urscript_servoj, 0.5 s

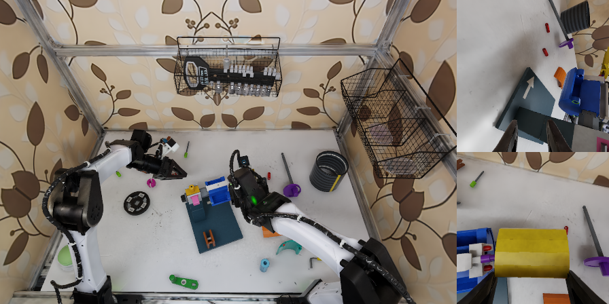R joints 40 79 55 -21 26 17, 331 -117 177, 76 7 -65, 18 -98 10, 71. L joints -7 120 90 -50 55 7, 405 115 125, 0 -83 -56, -34 -53 78, 28. Camera -112 -78 901, 63 3 -78, 2 -100 -2
servoj([0.6995, 1.3867, 0.9522, -0.3726, 0.4496, 0.2918]) # right
rq_move(57) # right
servoj([-0.1189, 2.0864, 1.5688, -0.8649, 0.9664, 0.1290]) # left
rq_move(178) # left

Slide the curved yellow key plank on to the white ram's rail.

servoj([0.6249, 1.3427, 0.9234, -0.3386, 0.2077, 0.1699]) # right
rq_move(172) # right
